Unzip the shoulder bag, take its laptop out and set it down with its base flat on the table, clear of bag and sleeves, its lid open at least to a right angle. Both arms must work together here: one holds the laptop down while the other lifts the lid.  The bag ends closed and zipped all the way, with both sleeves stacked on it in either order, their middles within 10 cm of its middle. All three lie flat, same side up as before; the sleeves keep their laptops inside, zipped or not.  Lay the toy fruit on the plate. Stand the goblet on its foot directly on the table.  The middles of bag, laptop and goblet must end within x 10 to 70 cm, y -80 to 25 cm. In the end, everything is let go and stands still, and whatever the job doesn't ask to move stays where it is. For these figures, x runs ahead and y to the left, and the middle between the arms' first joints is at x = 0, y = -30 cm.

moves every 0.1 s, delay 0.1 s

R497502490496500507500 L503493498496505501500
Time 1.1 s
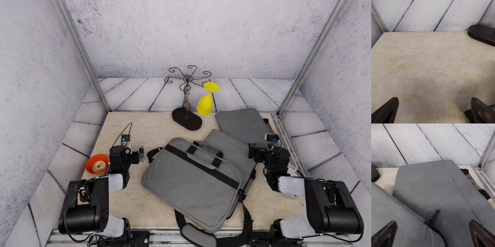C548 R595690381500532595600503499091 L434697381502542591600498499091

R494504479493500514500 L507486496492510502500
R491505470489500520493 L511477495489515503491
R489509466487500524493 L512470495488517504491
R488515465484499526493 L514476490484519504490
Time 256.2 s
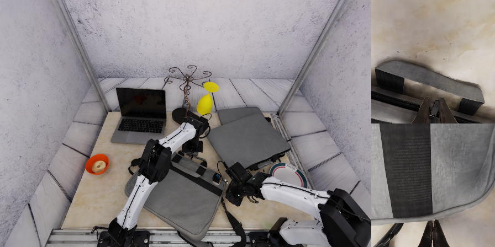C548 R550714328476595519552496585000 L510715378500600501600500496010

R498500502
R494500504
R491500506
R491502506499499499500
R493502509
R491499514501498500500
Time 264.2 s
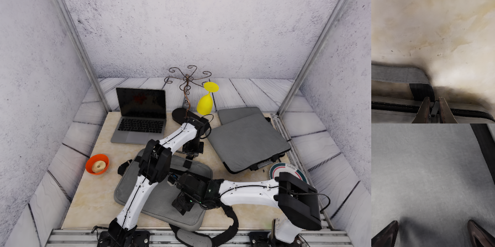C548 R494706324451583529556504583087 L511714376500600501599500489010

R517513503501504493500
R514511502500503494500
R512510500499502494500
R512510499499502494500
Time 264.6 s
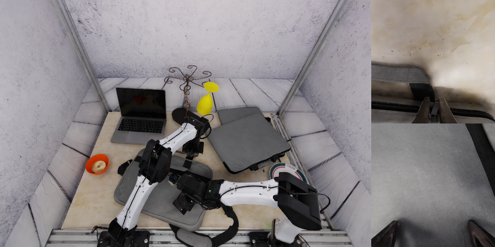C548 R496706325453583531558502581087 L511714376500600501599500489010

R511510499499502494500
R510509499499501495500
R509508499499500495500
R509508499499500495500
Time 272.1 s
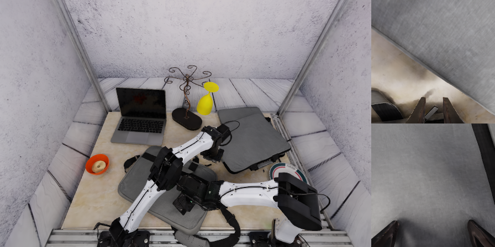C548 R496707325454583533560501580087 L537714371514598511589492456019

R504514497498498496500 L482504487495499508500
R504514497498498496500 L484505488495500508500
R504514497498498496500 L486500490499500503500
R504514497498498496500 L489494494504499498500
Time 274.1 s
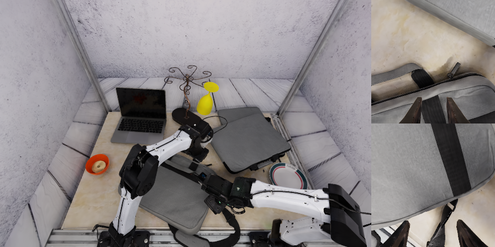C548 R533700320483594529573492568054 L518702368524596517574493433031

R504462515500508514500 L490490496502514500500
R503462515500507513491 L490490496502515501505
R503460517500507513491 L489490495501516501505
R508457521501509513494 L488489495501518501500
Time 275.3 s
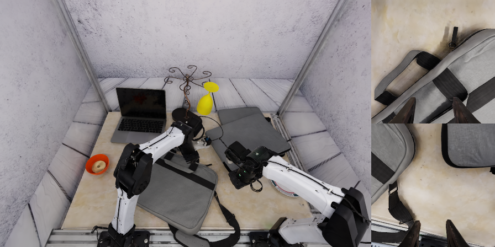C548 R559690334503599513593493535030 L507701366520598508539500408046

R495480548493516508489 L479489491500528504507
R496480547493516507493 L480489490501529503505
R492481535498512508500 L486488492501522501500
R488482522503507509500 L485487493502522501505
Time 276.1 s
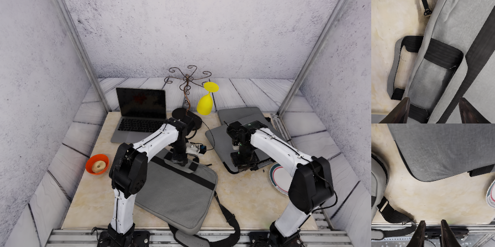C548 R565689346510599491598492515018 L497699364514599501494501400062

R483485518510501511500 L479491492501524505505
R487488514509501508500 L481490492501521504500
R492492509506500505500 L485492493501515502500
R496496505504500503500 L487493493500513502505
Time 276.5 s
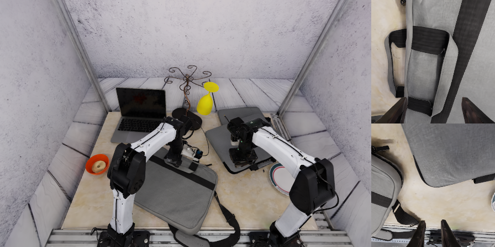C548 R561685350502600498599499514018 L492698363509600499473501404067

R498499503 L487493494500512502505
L486493494500513502500
L485493494501513503500
R501501499 L487492494501511502500
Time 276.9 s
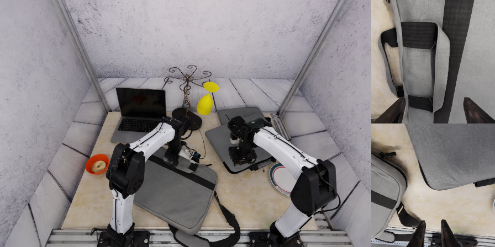C548 R560685351499600500599501514018 L490698362506600498463501407072

R502501499 L490493494500508501500
R502501499 L493493495500505500500
R501501499 L494494495
R501501499 L494494495
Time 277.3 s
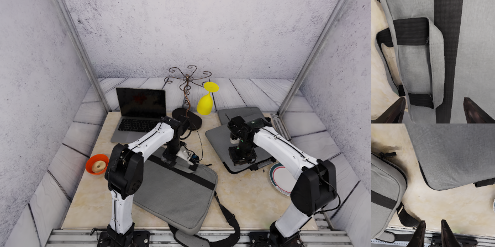C548 R560685351499600500599501514018 L488697362505600499456501410072

R502501499 L494494495
R501501499 L495495496
R501501499 L497497497
L499500498
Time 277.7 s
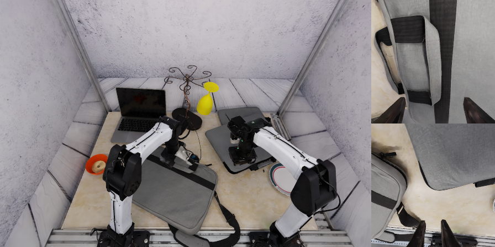C548 R560685351499600500599501514018 L487696361505600499455501411072

hold
hold
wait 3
L500511501499498500500
L500519502
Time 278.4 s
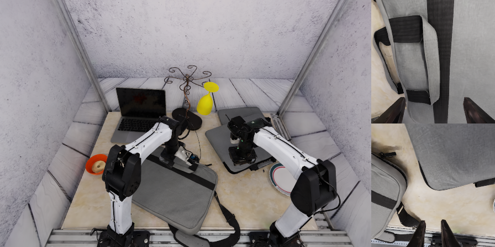C548 R560685351499600500599501514018 L486696361505600498455501411072

L500523504500497500500
L502522506501497499500
L503520508502497499500
L504518507501497499500
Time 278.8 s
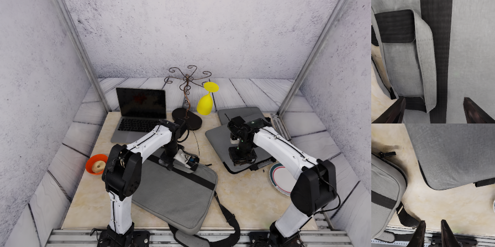C548 R560685351499600500599501514018 L485701360504600497455499410072

L504516507
L504515506
L503517505
L502519504
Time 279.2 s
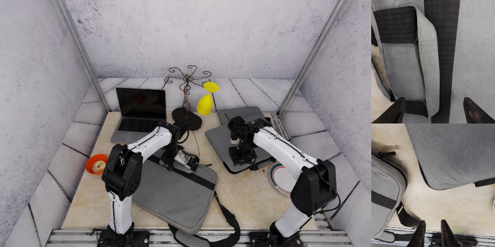C548 R560685351499600500599501514018 L486703361505600499456501410072

L502519504
L502517504
L503513504
L503511503499498500460
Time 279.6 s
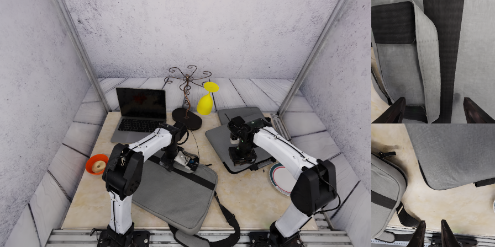C548 R560685351499600500599501514018 L485706361505600499456501410072

L503510502499498500460
L502510502499498500460
L502510502499498501476
L501510499498499501484
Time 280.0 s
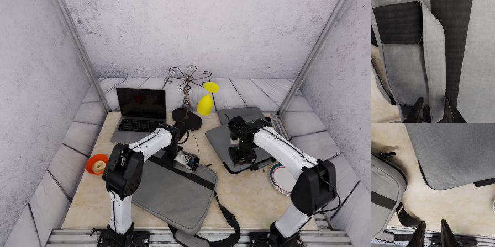C548 R560685351499600500599501514018 L486706362506600501457503410019

L501509498
L501509500
L501509500
L501509500
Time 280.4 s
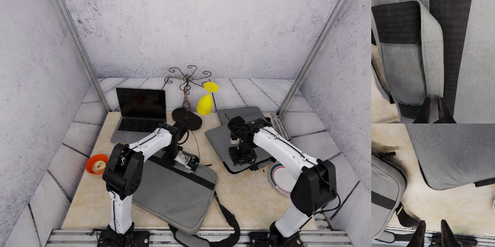C548 R560685351499600500599501514018 L486706362506600500458502409008

L501509500
L501509500
L501509500
L501509500
L501509500
L501509500
L501509500
L501509500
L501509500
L501509500
L501509500
L501509500
L501509500
L501509500
L501505500498500501540
L501501500498500501540
L501501500498500501530
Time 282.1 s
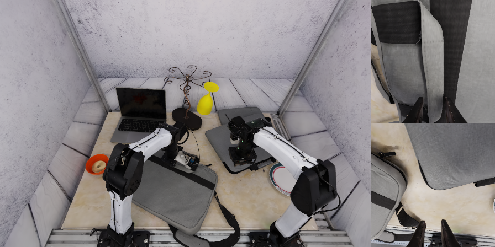C548 R560685351499600500599501514018 L486707361505600498458500409047

L502496501500500500509
L505491501502500499505
L508494501503500498500
L507493501503501498500
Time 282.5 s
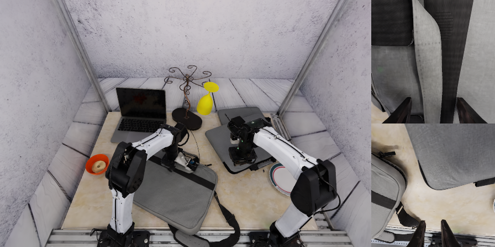C548 R560685351499600500599501514018 L485709361503600496458498409055

L507496501503500498500
L509498500
L509498499
L511500498
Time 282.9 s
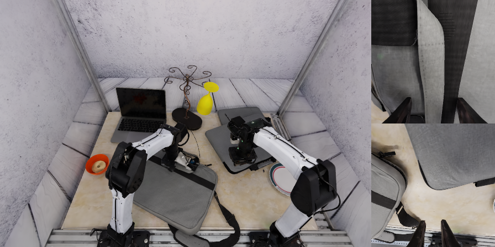C548 R560685351499600500599501514018 L486709361504600497459498409055

L512502497
L512502497
L511502496
L511502496500502497500
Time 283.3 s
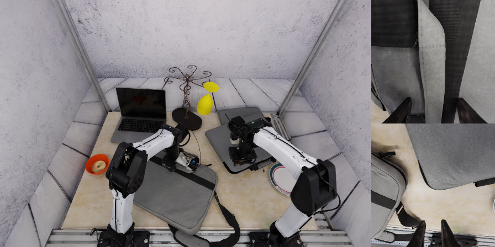C548 R560685351499600500599501514018 L486709361502600498460499409055

L511502496500502497460
L511502496500502497460
L511502498501502497473
L508502494499502498491
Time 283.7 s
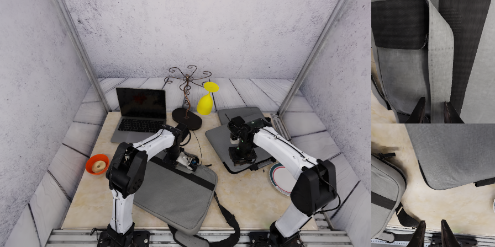C548 R560685351499600500599501514018 L487709362503600500459501409020

L507502494499501498492
L507502494499501498492
L507502494
L507502494
L507502494
L507502494
L507502494
L507502494
L507502494
L507502494
L507502494
L507502494
L507502494
L507502494
L507502494
L503499496499498498490
L498496497499495498490
R488502508500505500500 L495494498499491498490
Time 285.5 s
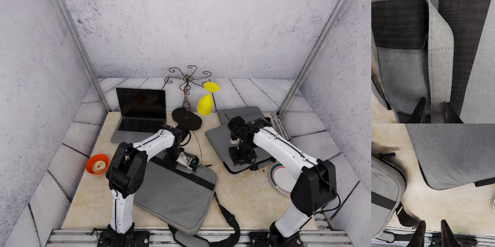C548 R560685351499600500599501514018 L487709362503600500459501409019

R475504515500509500500 L491492499499487498490
R471505518500510500500 L492492498498487498490
R465507523500512500500 L488492497499481498490
R464507524501515500500 L485492496499476498490
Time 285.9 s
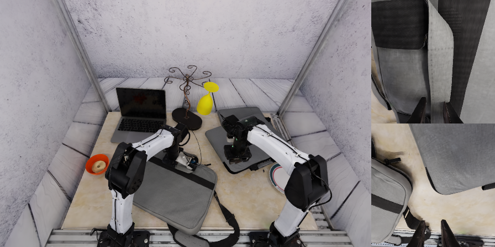C548 R553686354500600499600500507018 L486709362504600500463501407018

R467505523501514501500 L486492495499476499490
R466506521501514500500 L485492494498474499490
R465507522500516500500 L485492494498472499490
R468506520500514500500 L485492493498474499490
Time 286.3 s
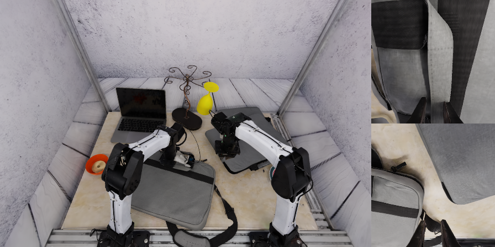C548 R545687361499600501600501497018 L482709362504600501476502403018

R466509520500515500500 L484492492498473499490
R466510519499515499500 L484492492498472498490
R470508517499513500500 L486493492498475499490
R469512516500514500500 L488496493499478499490
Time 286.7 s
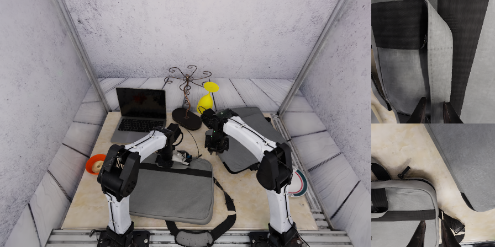C548 R534689368498600502599502484018 L479709361504600502494502400018

R470514513499515500500 L490498493499481499490
R475512511500513500500 L492498493498484499490
R475516509500512501500 L494499494498486499490
R478518505500511501500 L495498495498488499490
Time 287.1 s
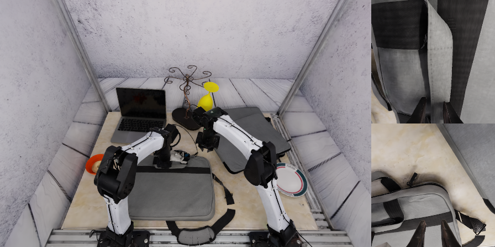C548 R525692373498600503596503472018 L477709360504600503504503400018

R477517508502511502500 L495498495498489499490
R480514508502508502500 L495498495498489499490
R481513509503507503500 L495498495498489499490
R482512510503506503500 L495498495498489499490
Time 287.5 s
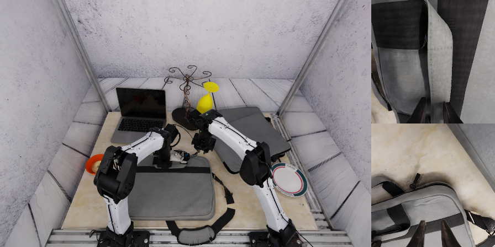C548 R521695373497600503593504465018 L477709360504600503504503400018

R482512510503506503500 L495498495498489499490
R482513508503505502500 L496498495498490499490
R482513508503504502500 L496498495498490499490
R483512508503504502500 L496498495498490499490
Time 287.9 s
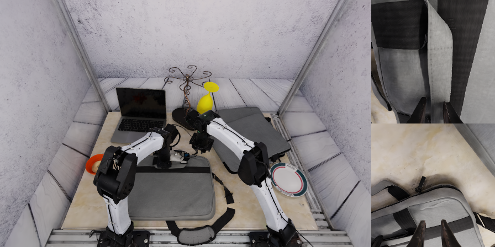C548 R519697375496600505592506460018 L477709360504600503504503400018

R484511508503504502500 L496498495498490499490
R485511508503504502500 L496498495498490499490
R487509507502503502500 L496498495498490499490
R489508507502502501500 L496498495498490499490
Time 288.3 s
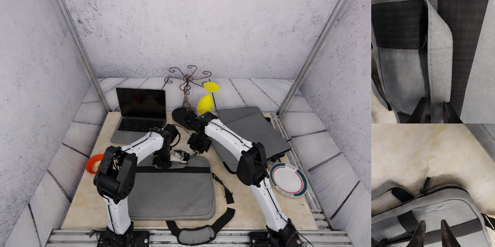C548 R516699376495600507590508457018 L477709360504600503504503400018

R491507506 L496498495498490499490
R492507505 L496498495498490499490
R492507504 L496498495498490499490
R492507503 L496498495498490499490
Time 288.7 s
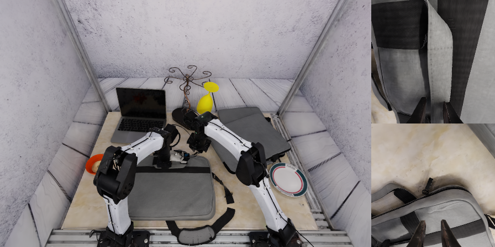C548 R516699376494600507590508457018 L477709360504600503504503400018

R494507503 L496498495498490499490
R496504502 L496498495498490499490
R498501502 L496498495498490499490
R500499502 L496498495498490499490
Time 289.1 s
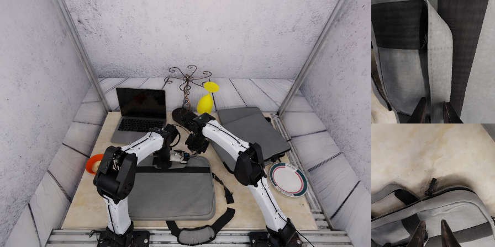C548 R514701376494600507590509457018 L477709360504600503504503400018

L496498495498490499490
L496498495498490499490
L496498495498490499490
L496498495498490499490
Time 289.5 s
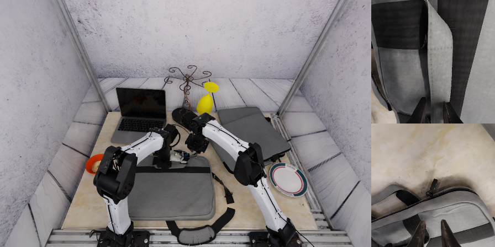C548 R514701377494599508590509456018 L477709360504600503505503400018

R502504506501493500506 L496498495498490499490
R502508511502486499506 L496498495497490499490
R503512516502480499511 L496498495498490499490
R504515518502477498508 L496498495498490499490
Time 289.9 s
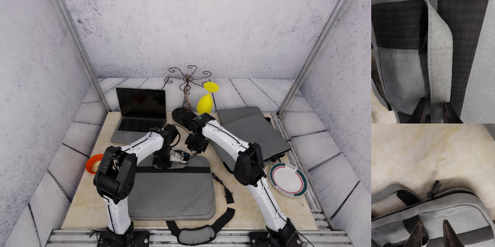C548 R513702378493599509593510464026 L477709360504600504505503400018

R505516519503476498511 L496498495498490499490
R507513518502478498507 L496498495498490499490
R505509515502481499500 L496498495497490499490
R504509511502486499500 L496498495497490499490
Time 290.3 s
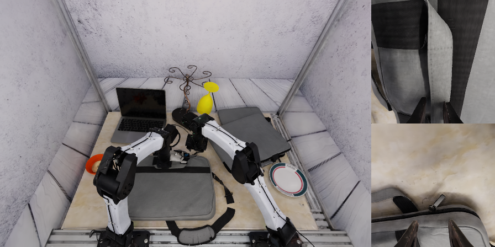C548 R514706382493599510598508482037 L477709360504600504505503400018

R504510506501491499500 L496498495498490499490
R504512504500494500500 L496498495497490499490
R505514503499496499500 L496498495497490499490
R505513503499497500500 L496498495498491499490
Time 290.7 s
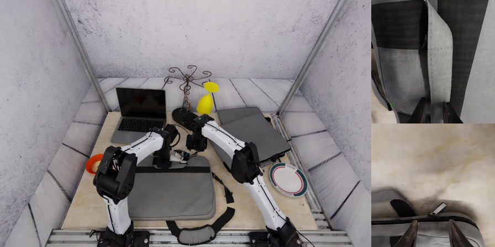C548 R514708384493599510599508490037 L476709360504600504507503400018

R505509503 L498498495498493500490
R505509502 L499498495498496500490
R505505502 L499498496
R505504502 L499498497
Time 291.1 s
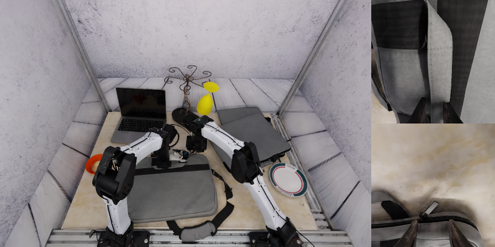C548 R514710385493599511599508491037 L476709360505600503514502401018

R505504501 L499498497
R505504501 L499498498
R505504500 L499498498
R503503499 L499498499
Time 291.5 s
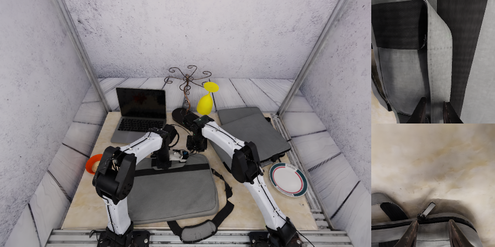C548 R515710385493599511599508492037 L476709359505600502515501401018

R501502498
R498501498
R498500498
R498500499
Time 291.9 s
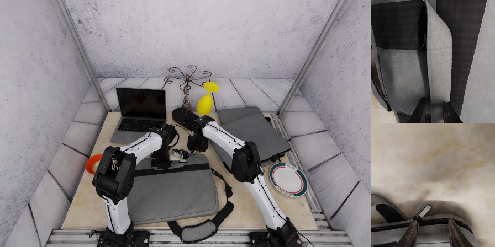C548 R515711385493599510599508492037 L476709359505600502515501401018

hold
hold
hold
hold
hold
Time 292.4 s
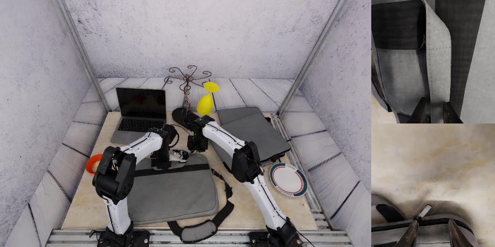C548 R515711385493599510599508492037 L475709359505600502515501401018

hold
hold
hold
hold
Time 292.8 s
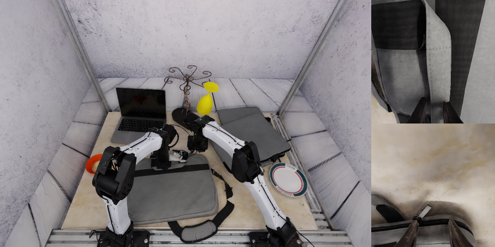C548 R515711385493599510599508492037 L475709359505600501514501401018

hold
L501499501
L501499502
L501499502
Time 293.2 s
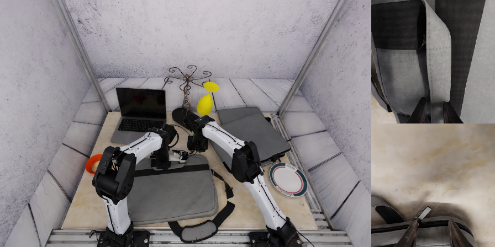C548 R515711385493599510599508492037 L475709359504600501514500401018

L501499502
L501499502
L501499502
L501499502
L501499502
L501499502
R496501502502496500500 L500499502
R491502504503493501500 L500499503
R488504506504491501500 L500499503
R486505508504489501500 L501500502
